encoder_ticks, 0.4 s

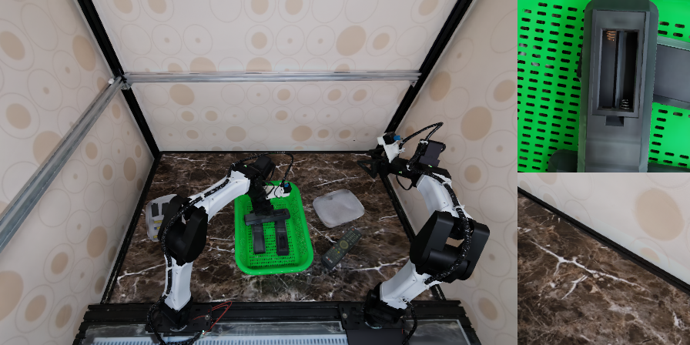R joints -22 97 81 -23 -57 -35, 455 -339 274, 71 62 -34, 66 -75 0, 75. L joints -35 114 96 -55 10 42, 349 25 123, 13 -31 -94, -98 -21 -7, 65. Camera -129 65 881, 65 -1 -76, -1 -100 1
1793,3151,2970,1782,1396,1648,75,1651,3344,3136,1420,2160,2526,65

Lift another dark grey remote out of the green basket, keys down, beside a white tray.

1793,3151,2970,1782,1396,1648,75,1655,3363,3136,1425,2186,2541,64
